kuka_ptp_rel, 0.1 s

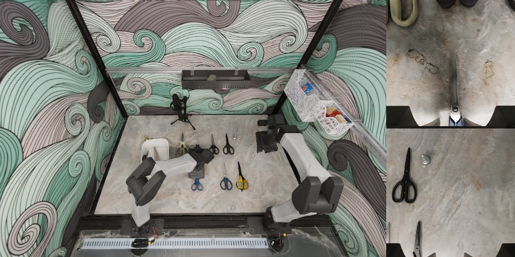R joints -2 88 80 -59 -1 -2, 317 -312 155, 40 0 -92, 1 -100 0, 41. L joints -50 106 70 -41 -15 -46, 236 42 16, 33 0 -94, -4 -100 -1, 35. Camera -124 62 878, 65 -1 -76, -1 -100 0

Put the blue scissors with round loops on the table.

R: GRIP(40.2)
L: GRIP(34.5)
